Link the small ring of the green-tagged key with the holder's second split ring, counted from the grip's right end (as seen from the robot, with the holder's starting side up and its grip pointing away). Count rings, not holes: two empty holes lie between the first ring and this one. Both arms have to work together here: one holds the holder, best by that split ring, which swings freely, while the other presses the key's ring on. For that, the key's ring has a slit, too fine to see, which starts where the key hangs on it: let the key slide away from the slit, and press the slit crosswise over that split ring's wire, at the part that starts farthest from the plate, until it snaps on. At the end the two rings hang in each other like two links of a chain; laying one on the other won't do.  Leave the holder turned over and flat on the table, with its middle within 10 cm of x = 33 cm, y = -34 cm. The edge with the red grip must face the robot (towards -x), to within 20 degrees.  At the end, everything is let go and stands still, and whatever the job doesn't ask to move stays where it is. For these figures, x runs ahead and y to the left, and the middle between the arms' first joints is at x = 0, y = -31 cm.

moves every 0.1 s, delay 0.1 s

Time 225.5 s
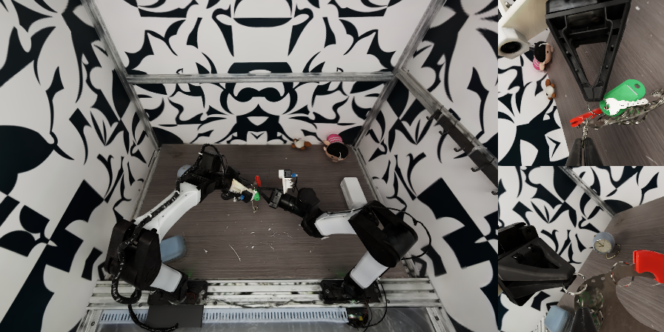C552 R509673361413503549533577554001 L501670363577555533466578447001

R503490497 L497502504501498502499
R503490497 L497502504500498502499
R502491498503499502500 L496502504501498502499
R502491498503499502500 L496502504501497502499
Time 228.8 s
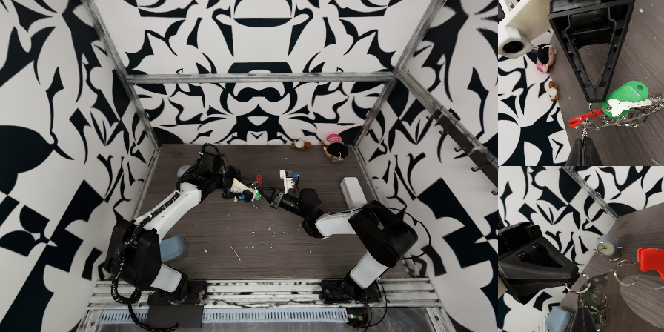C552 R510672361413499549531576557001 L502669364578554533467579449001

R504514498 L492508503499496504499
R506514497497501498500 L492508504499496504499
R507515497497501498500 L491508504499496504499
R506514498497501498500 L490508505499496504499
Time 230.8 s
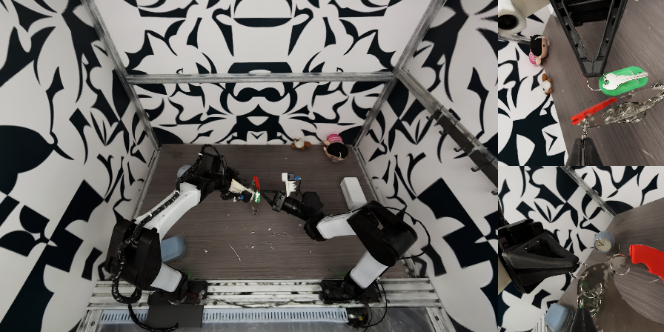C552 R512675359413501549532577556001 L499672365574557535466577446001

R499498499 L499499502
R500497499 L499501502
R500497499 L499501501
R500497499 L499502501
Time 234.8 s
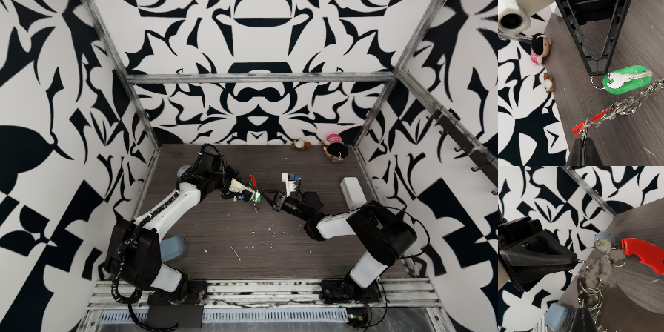C552 R512675359413500549531577556001 L499671365574557536466577446001

hold
hold
hold
hold
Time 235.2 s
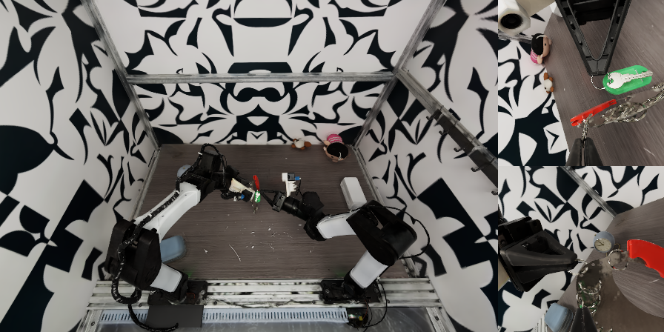C552 R512675359413500549531577556001 L499671365574557536466577446001

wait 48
R499497501
R499495501
R499493502
R499492501
R498491502
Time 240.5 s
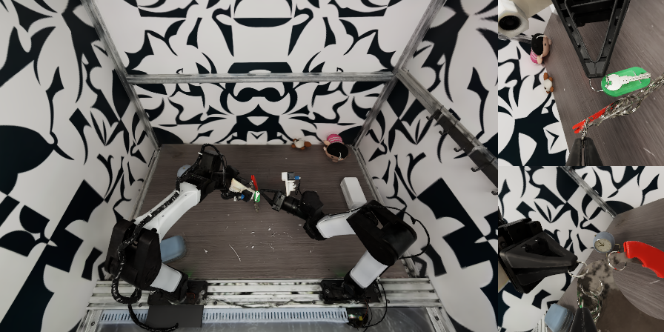C552 R511675360413500549532577556001 L499671365574557536466577446001

R497490502
R497489502
R496489501
R497491500
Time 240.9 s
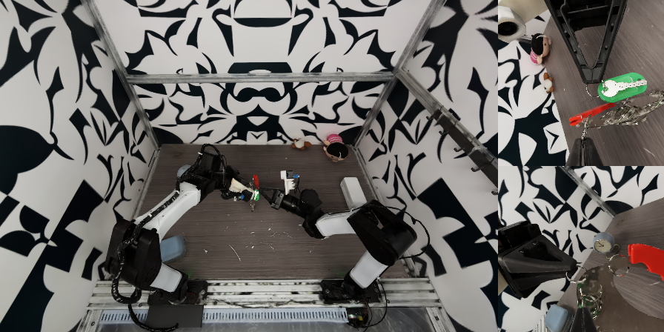C552 R511674361413501549532577555001 L499671365574557536466577446001

R498492499
R499493498
R498493497
R498493497
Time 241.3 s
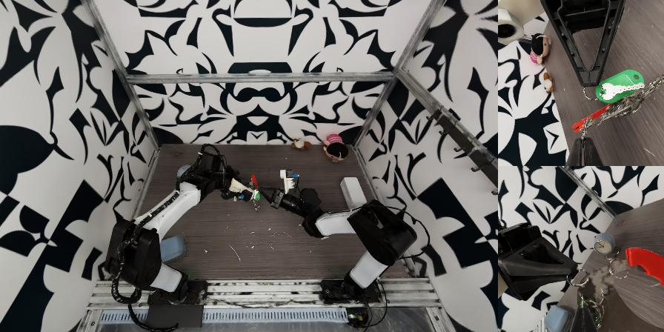C552 R510674362413501549532577555001 L499671365574557536466577446001

R499493498
R500493499
R500496500
hold
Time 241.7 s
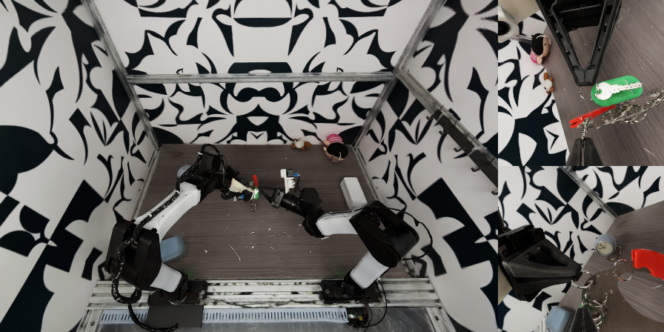C552 R510672361413500549532577556001 L499671365574557536466577446001

hold
hold
hold
hold
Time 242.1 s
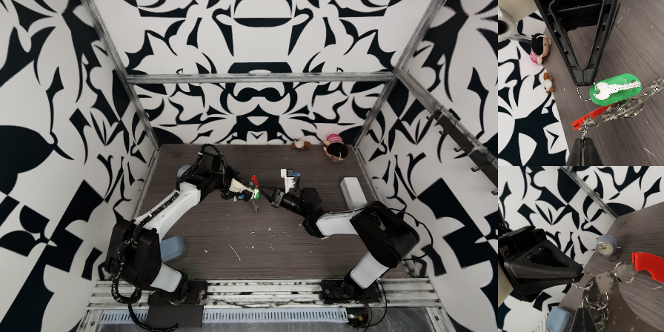C552 R510672361413500549531577556001 L499671365574557536466577446001

hold
hold
hold
hold
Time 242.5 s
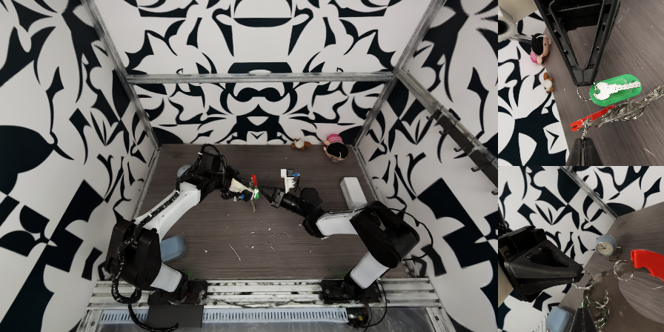C552 R510672361413500549531577556001 L499671365574557536466577446001

hold
hold
hold
hold
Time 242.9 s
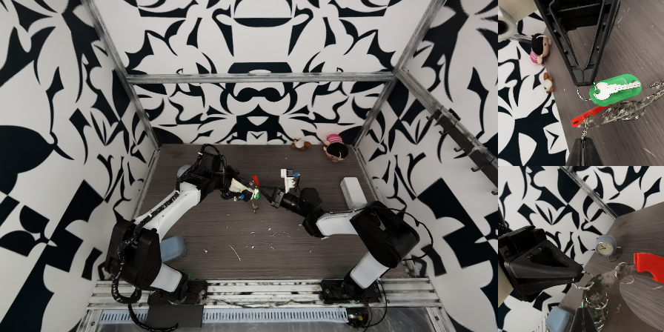C552 R510672361413500549531577556001 L499671365574557536466577446001

hold
hold
hold
hold
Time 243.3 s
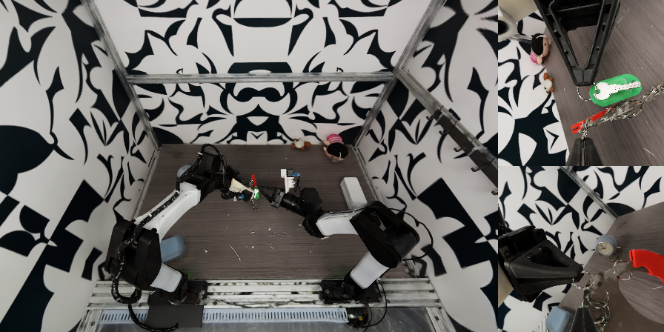C552 R510672361413500549531577556001 L499671365574557536466577446001

hold
hold
hold
hold
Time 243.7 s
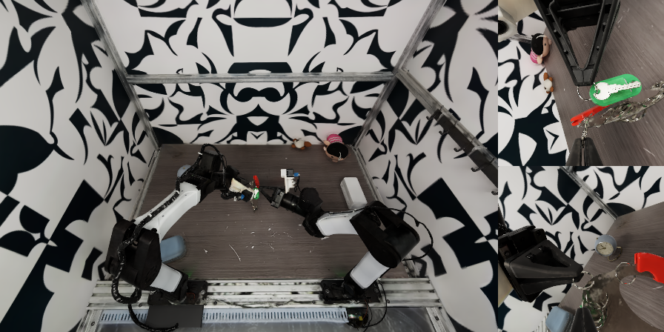C552 R510672361413500549531577556001 L499671365574557536466577446001

hold
hold
hold
hold
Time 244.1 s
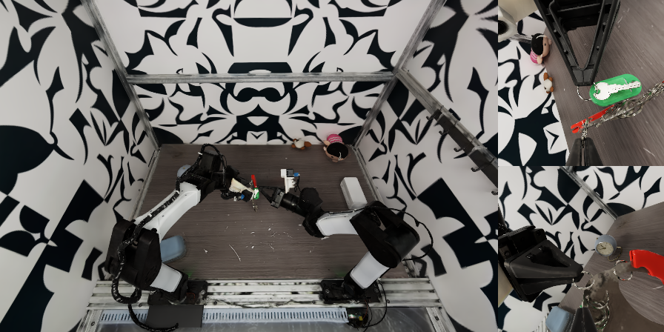C552 R510672361413500549531577556001 L499671365574557536466577446001

hold
hold
hold
hold
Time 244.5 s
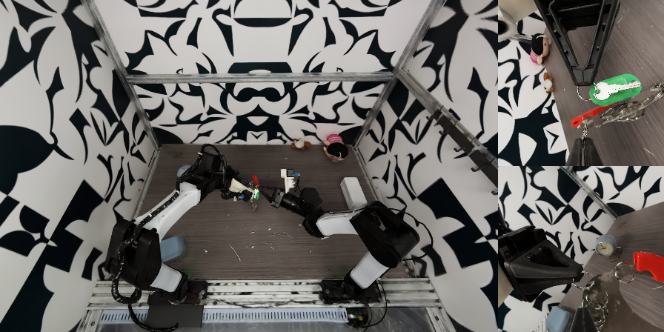C552 R510672361413500549531577556001 L499671365574557536466577446001

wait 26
R499500500
R497500500
R496501501
R495501501
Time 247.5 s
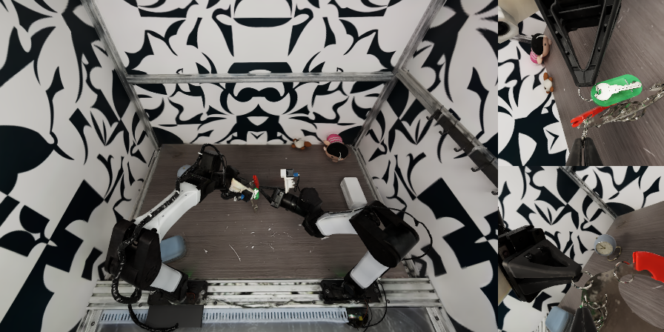C552 R510672361413500549532577556001 L499671365574557536466577446001

R496500502
R496498502
R496496503
R495496503
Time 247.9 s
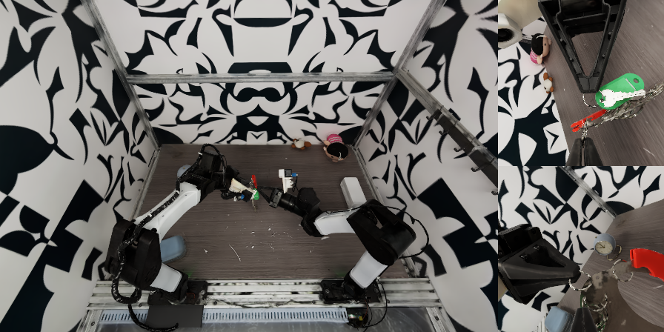C552 R509673362413501549532577556001 L499671365574557536466577446001

R497498502
R498500501
hold
hold
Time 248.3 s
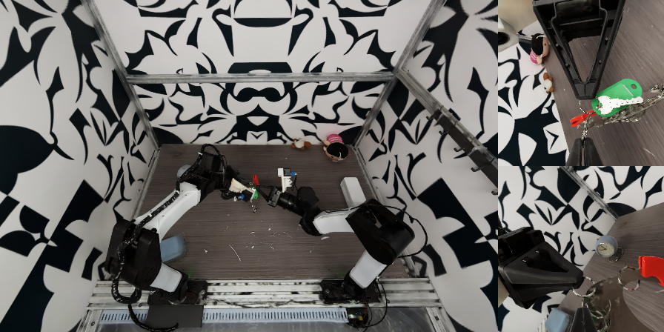C552 R508672363413500549531577556001 L499671365574557536466577446001

hold
hold
hold
hold
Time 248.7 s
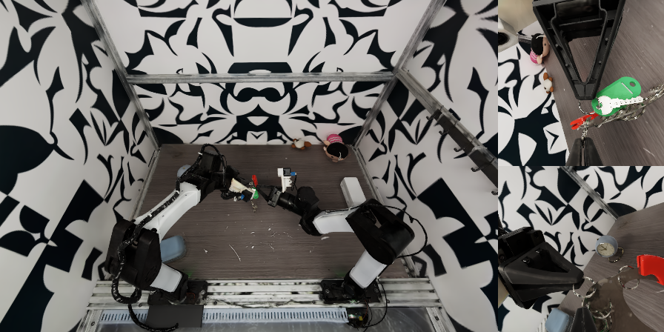C552 R508672363413500549531576556001 L499671365574557536466577446001

hold
hold
hold
hold
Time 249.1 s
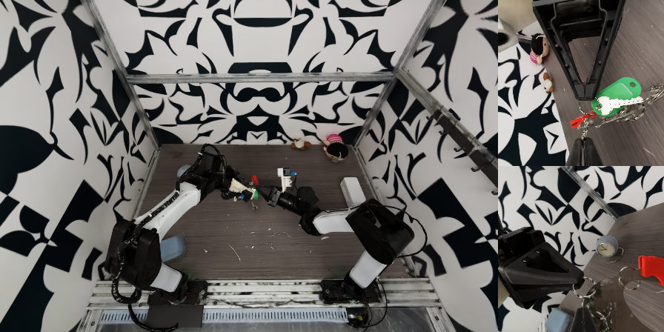C552 R508672363413500549531576556001 L499671365574557536466577446001

hold
hold
hold
hold
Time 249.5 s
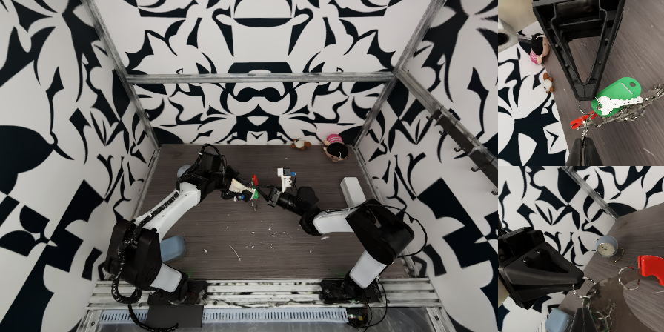C552 R508672363413500549531576556001 L499671365574557536466577446001

hold
hold
hold
hold
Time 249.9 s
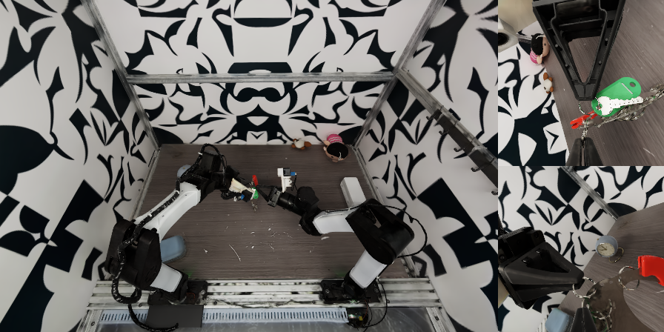C552 R508672363413500549531576556001 L499671365574557536466577446001

hold
hold
hold
hold
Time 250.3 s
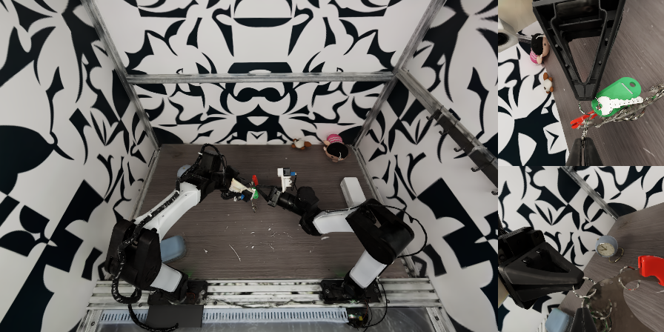C552 R508672363413500549531576556001 L499671365574557536466577446001

hold
hold
hold
hold
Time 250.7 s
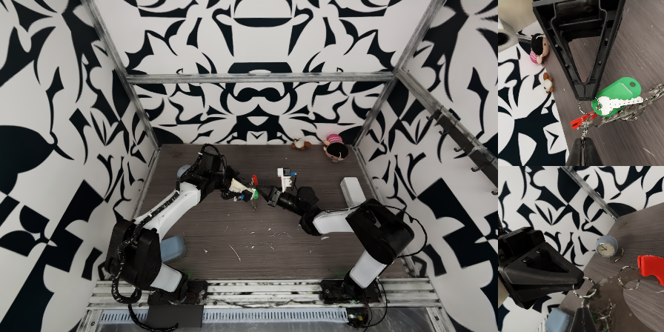C552 R508672363413500549531576556001 L499671365574557536466577446001

hold
hold
hold
hold
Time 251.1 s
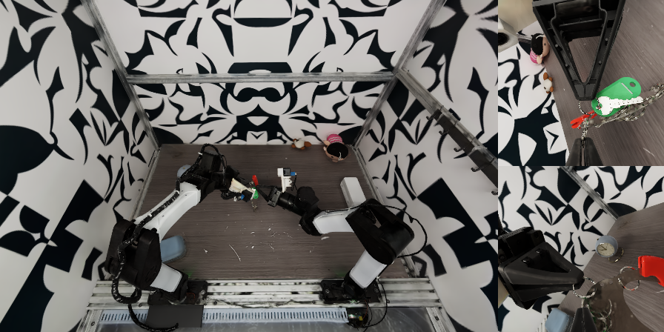C552 R508672363413500549531576556001 L499671365574557536466577446001

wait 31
R499500501
R498500501
R497500502
R497501503
R498501502
hold
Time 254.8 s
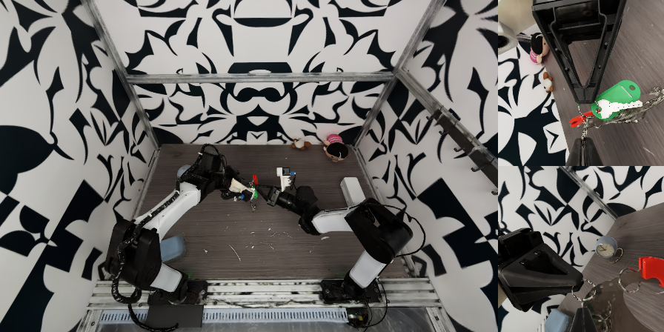C552 R507672363413500549532577556001 L499671365573558536466577446001

hold
hold
hold
hold
hold
